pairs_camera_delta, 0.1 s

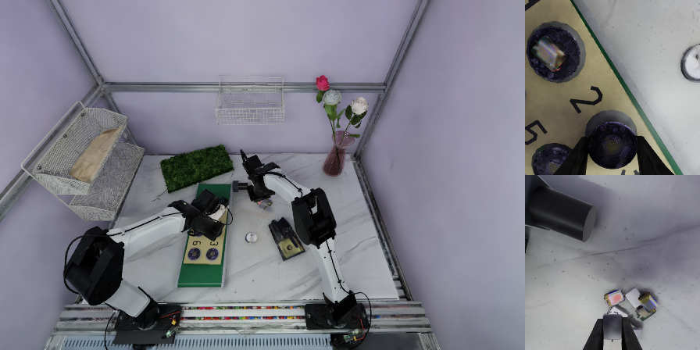R -14 96 1009, -9 41 91, 94 -26 22, 15. L -182 211 893, 16 41 90, 84 43 -34, 43. Camera 897, 0 -63 -77

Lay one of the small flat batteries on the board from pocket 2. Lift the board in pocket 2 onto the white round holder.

R: position x=+5 y=+0 z=-11 rotation rx=-5.7 ry=+1.7 rz=-1.5 grip=-5 | L: position x=+18 y=-26 z=-26 rotation rx=+2.0 ry=+3.1 rz=+1.4 grip=-6
